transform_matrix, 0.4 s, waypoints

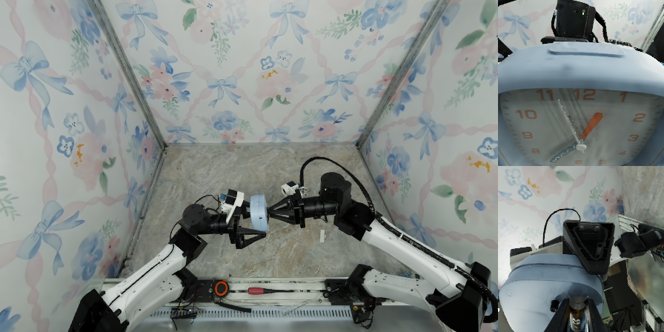R 156 6 316, -5 98 -18, -29 -19 -94, 14. L 131 41 306, 0 -99 11, -93 4 36, 90. Camera -122 73 875, 63 0 -77, 0 -100 0
right matrix: 0.957 -0.286 -0.053 0.156 -0.002 -0.187 0.982 0.006 -0.291 -0.940 -0.179 0.316; gripper: 0.014
left matrix: 0.358 -0.934 -0.003 0.131 0.105 0.043 -0.994 0.041 0.928 0.355 0.113 0.306; gripper: 0.090

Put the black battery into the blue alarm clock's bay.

right matrix: 0.955 -0.293 -0.054 0.158 -0.002 -0.186 0.982 0.005 -0.298 -0.938 -0.179 0.315; gripper: 0.028
left matrix: 0.355 -0.935 -0.022 0.128 0.101 0.062 -0.993 0.040 0.929 0.350 0.117 0.307; gripper: 0.049
